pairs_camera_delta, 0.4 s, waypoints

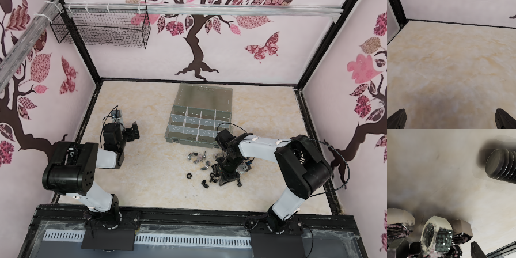R 112 211 908, -30 70 65, 34 71 -61, 36. L -311 -18 977, -8 -55 83, 100 -8 4, 88. Camera 897, 0 -55 -83

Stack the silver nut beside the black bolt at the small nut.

R: position x=+0 y=+1 z=+0 rotation rx=-0.1 ry=+0.0 rz=+0.0 grip=-12 | L: position x=+0 y=+0 z=+0
